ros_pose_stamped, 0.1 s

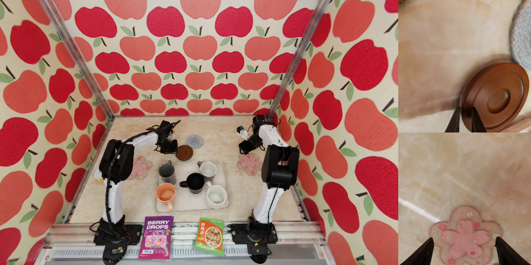R 402 -330 79, 17 13 -98, 54 -84 -2, 77. L 426 83 20, 16 -36 -92, 0 -93 36, 14. Camera -126 -50 868, 64 -1 -77, -1 -100 1
right_pose: {position: {x: 0.4018, y: -0.3301, z: 0.0785}, orientation: {x: -0.954, y: -0.280, z: -0.099, w: 0.038}}
right_gripper: {position: 0.0773}
left_pose: {position: {x: 0.4258, y: 0.0831, z: 0.0197}, orientation: {x: 0.980, y: 0.016, z: 0.081, w: 0.183}}
left_gripper: {position: 0.0138}

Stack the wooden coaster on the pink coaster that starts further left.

right_pose: {position: {x: 0.4019, y: -0.3299, z: 0.0786}, orientation: {x: -0.954, y: -0.280, z: -0.099, w: 0.038}}
right_gripper: {position: 0.0777}
left_pose: {position: {x: 0.4188, y: 0.0841, z: 0.0258}, orientation: {x: 0.983, y: 0.014, z: 0.065, w: 0.170}}
left_gripper: {position: 0.0000}
